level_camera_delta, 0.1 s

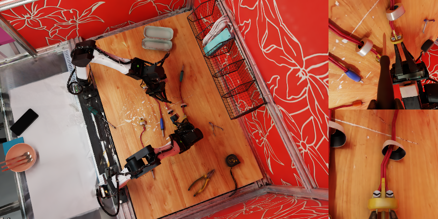R 125 1370 302, 9 60 79, 78 -54 32, 14. L 3 1278 400, 52 67 -53, 77 -64 -4, 18. Camera 1400, 1 97 26, 100 -1 0

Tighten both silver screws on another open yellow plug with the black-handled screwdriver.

R510473504506499482493 L528494475465507480487
